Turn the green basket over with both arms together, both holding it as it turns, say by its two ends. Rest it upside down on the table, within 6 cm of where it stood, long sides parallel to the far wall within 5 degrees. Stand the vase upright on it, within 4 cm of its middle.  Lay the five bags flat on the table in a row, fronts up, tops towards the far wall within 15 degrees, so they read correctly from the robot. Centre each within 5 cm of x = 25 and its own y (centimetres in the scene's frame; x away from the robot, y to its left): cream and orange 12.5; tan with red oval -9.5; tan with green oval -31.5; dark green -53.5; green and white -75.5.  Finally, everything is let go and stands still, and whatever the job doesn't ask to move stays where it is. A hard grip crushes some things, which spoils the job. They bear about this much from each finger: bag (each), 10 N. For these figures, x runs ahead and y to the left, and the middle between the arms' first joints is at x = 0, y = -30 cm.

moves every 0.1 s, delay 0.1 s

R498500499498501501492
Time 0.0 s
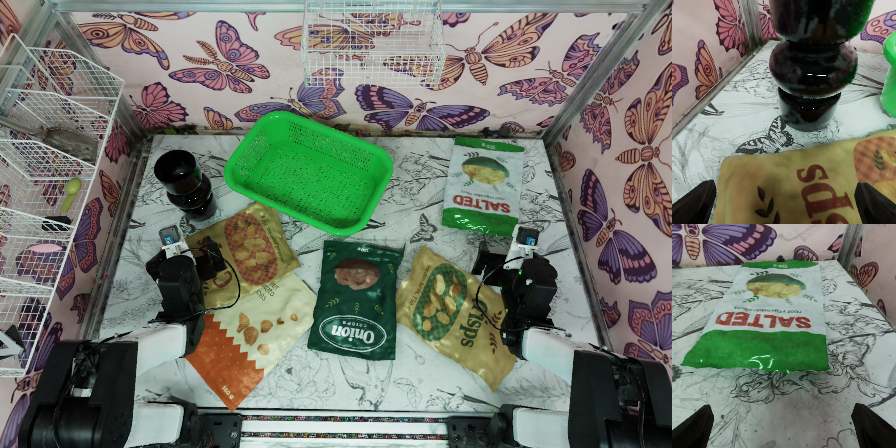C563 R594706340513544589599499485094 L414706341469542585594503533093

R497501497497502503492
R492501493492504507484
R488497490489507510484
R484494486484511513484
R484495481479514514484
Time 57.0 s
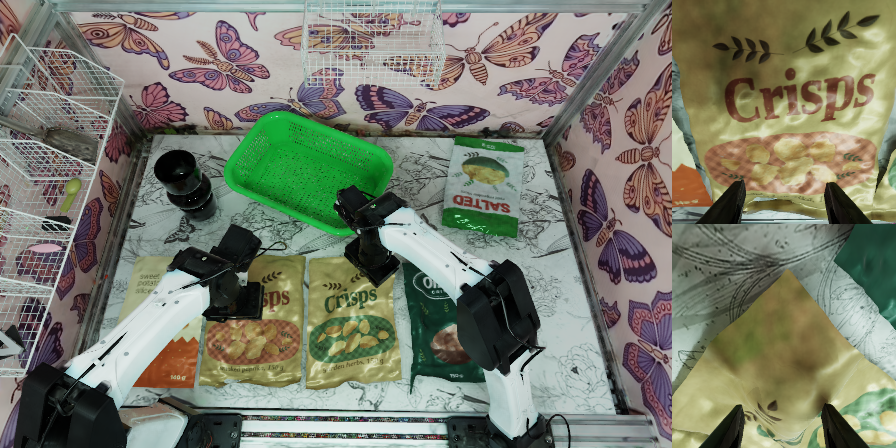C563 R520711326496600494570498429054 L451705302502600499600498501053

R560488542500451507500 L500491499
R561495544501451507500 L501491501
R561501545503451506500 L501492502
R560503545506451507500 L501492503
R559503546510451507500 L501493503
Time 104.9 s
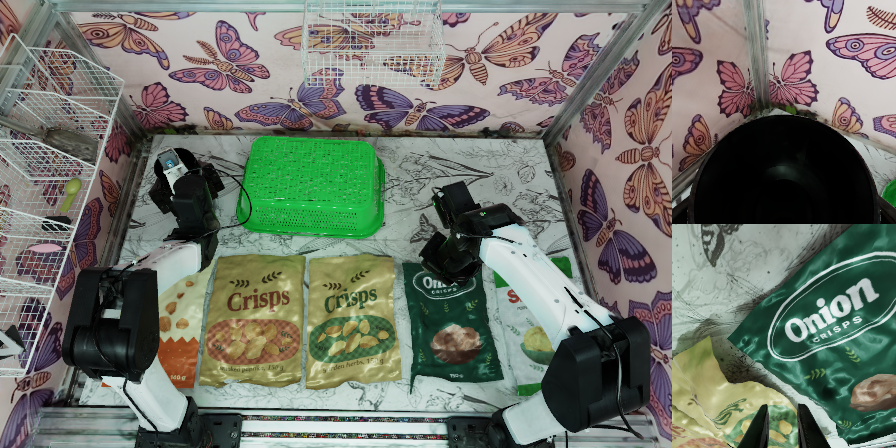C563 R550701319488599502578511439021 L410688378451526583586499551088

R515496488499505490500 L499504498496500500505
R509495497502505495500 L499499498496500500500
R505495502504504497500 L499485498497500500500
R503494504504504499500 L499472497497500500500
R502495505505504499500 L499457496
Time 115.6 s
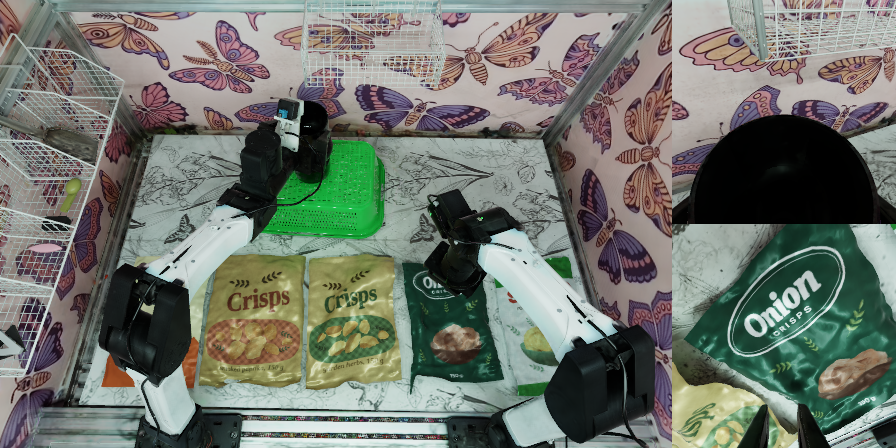C563 R555700314499600499577500436021 L484663389537524590593499463088

L500526499493500503500
L500526499493500503500
L500525499493500503500
L500525499493500503500
L500524498493500503500
L500500500500500500500
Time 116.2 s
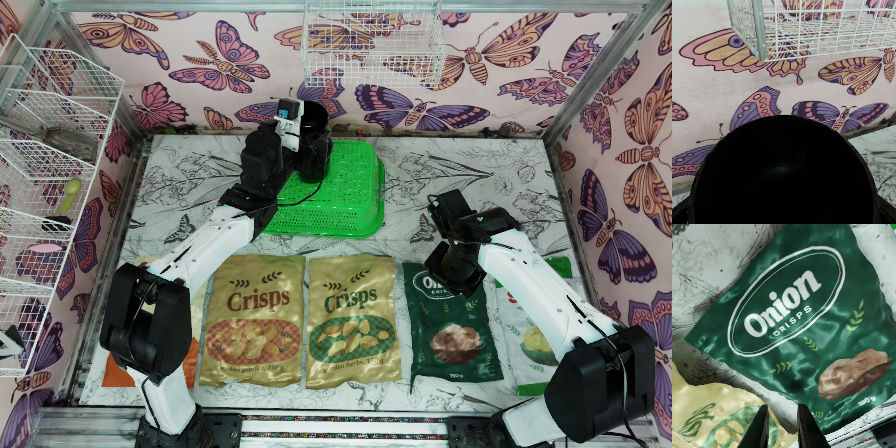C563 R555700314499600499577500436021 L484663389537523590593499463088

hold
hold
hold
L500501500500500500514
L500501500500500500506
L500501500500500500505
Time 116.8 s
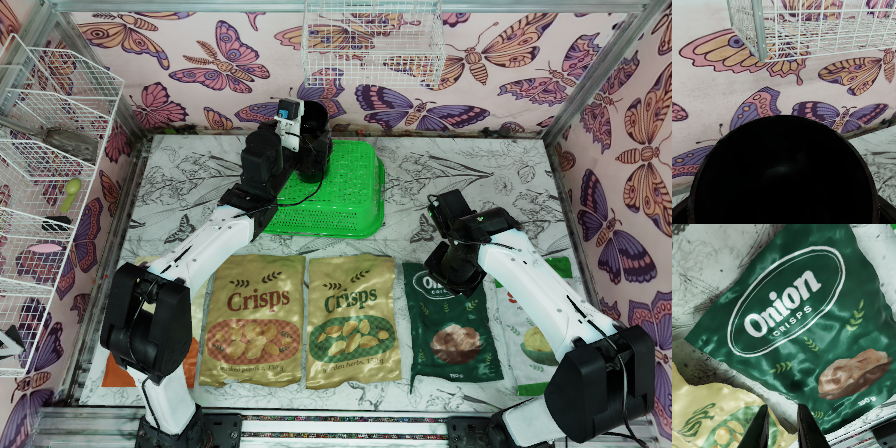C563 R555700314499600499577500436021 L484664389537523590593499463091

L500498499
L500495499
L500495499
L498494495
L496493491
L492490480
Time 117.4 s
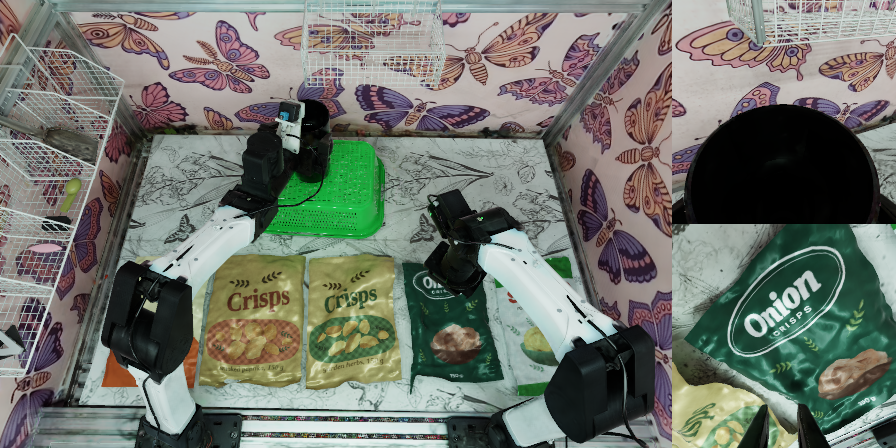C563 R555700314499600499577500436021 L484666389537525590593499463093

L489481470
L486468462505500498500
L485458459507500498500
L485459460507500498500
L486467462506500498500
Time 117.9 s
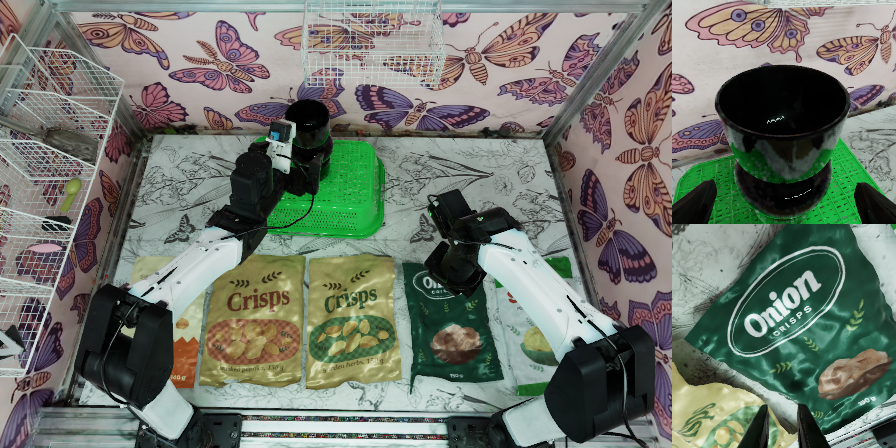C563 R555700314499600499577500436021 L479667377536528589593499462093

L489476471504500499500
L491482478503500499500
L495485488
L497488492
L498488495
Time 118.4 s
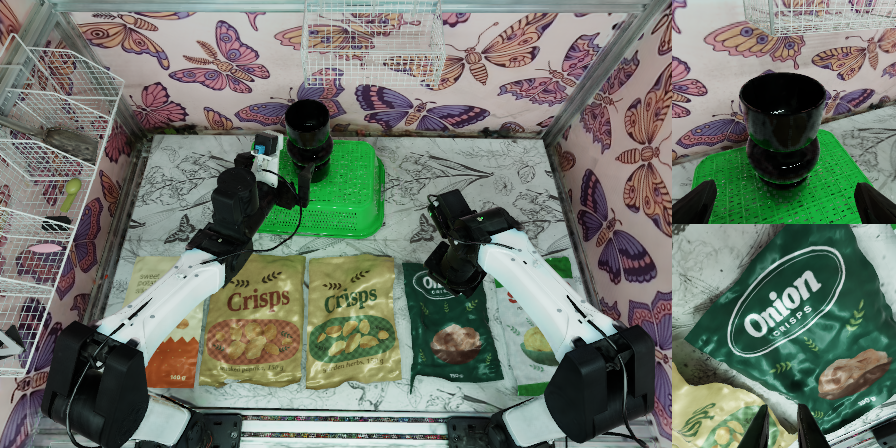C563 R555700314499600499577500436021 L476662368537525590593499462093

L498488495
L498488495
L498487495
L498488496
L499493497
hold
L500503500
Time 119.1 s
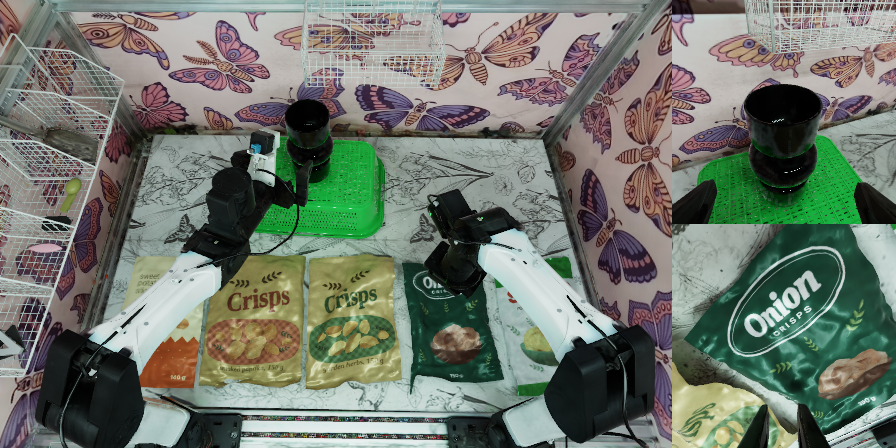C563 R555700314499600499577500436021 L476658367537522590593499462093

L500503500
L500502500
L500501501
hold
hold
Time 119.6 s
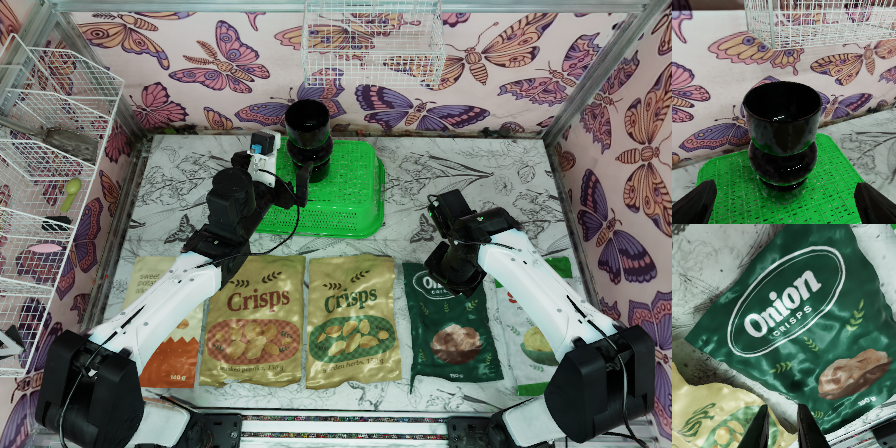C563 R555700314499600499577500436021 L476659367537523590593499462093

hold
hold
hold
hold
hold
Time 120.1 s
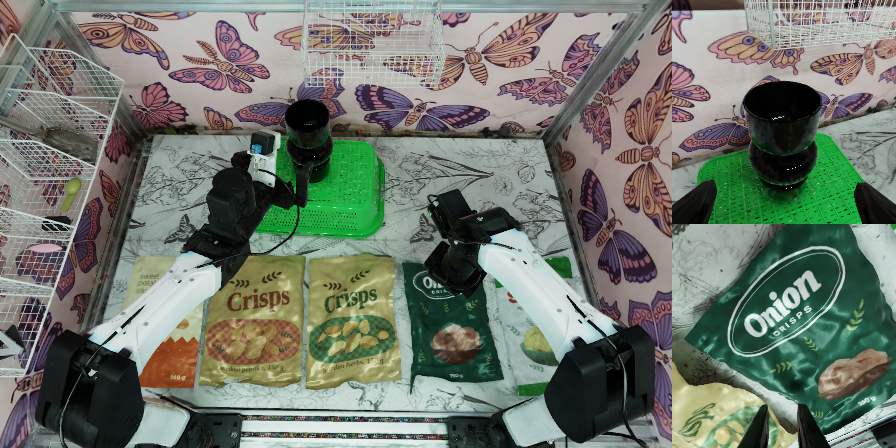C563 R555700314499600499577500436021 L476659367537523590593499462093

hold
hold
hold
hold
hold
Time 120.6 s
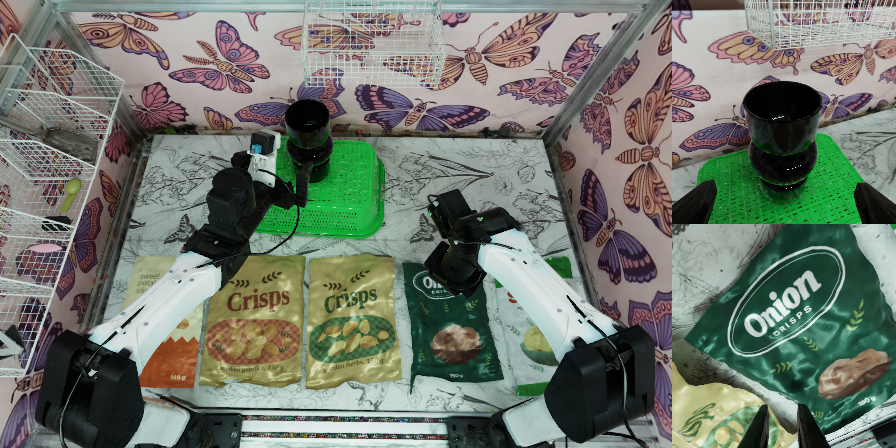C563 R555700314499600499577500436021 L476659367537523590593499462093

done
